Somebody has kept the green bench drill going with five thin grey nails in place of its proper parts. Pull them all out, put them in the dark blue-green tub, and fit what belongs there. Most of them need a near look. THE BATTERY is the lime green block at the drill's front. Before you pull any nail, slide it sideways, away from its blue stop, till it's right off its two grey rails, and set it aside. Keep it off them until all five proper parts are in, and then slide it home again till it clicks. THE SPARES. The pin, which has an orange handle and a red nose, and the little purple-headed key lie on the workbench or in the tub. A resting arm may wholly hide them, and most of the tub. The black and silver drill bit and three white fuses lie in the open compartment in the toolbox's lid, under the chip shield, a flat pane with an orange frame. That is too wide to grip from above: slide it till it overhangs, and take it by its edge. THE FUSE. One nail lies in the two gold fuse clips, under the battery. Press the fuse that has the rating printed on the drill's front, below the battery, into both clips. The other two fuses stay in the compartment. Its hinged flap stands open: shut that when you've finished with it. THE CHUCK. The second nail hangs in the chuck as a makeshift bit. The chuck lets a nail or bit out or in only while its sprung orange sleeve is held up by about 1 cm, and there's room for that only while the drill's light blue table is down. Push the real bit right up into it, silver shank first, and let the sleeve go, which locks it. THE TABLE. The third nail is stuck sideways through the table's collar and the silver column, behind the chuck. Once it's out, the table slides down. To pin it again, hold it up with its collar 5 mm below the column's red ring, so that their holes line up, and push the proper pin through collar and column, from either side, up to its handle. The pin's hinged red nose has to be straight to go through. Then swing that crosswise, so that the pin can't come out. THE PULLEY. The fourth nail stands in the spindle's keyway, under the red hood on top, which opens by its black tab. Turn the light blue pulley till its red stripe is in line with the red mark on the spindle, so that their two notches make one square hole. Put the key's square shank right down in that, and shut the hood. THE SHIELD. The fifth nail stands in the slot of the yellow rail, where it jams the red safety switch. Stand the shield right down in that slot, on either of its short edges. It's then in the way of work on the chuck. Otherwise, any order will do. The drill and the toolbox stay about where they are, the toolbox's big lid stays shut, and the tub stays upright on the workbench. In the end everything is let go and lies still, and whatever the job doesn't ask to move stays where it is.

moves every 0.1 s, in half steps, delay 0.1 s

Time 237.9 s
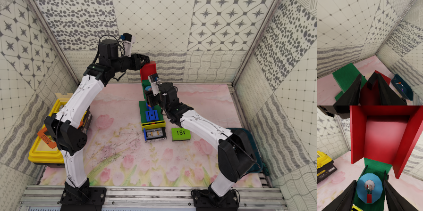C553 R492650390453530583587500549057 L489618410572526564569461438035

R500502502500500500488 L502502496
R500502502500500500488 L502502496
R500502502500500500488 L502502496
R500502502500500500494 L502502496
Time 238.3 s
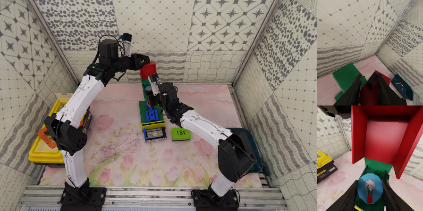C553 R492650390452530583587500550052 L489618410572526564569461438035

R500502502500500500494 L502502496
R500502502500500500494 L502502498
R500502502500500500504 L502502498
R500500500 L502502498
L502502496
L502502498
L502502496
L502502496
L502502496
L502502498
L502502496
L502502496
L502502496
L502500496
R500502500500514500500 L502502496
R498502500500528500500 L502500496
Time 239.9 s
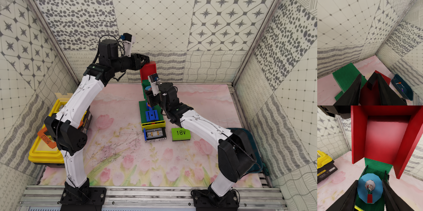C553 R492650390453530583587500549052 L489618410572526564569461438035

R502500502500542500500 L502502496
R502500502500548500500 L502502496
R504500502500550500500 L502502496
R504502502500550500500 L502502496
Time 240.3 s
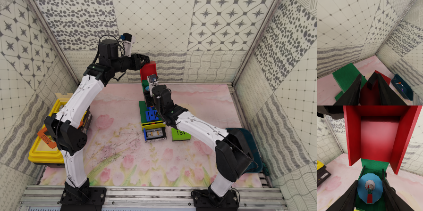C553 R492650390471529591595500530052 L489618410572526564569461438035

R504500502500536500500 L502502498
R502500500500522500500 L502500496
R500500500500512500500 L502500496
R500500500500508498500 L502502498
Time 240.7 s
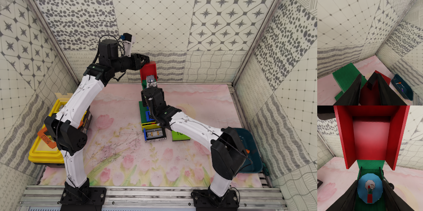C553 R492650390483529594598500518052 L489618410572526564569461438035

R500500500500506498500 L502502496
L502502496
L502502496
L502500496
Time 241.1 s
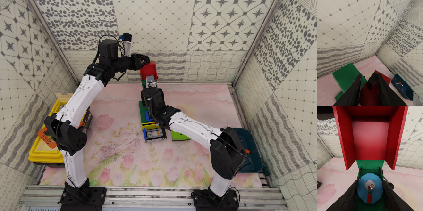C553 R492650390485529595599500516052 L489618410572526564569461438035

L502502498
L502502498
L502502496
L502502496
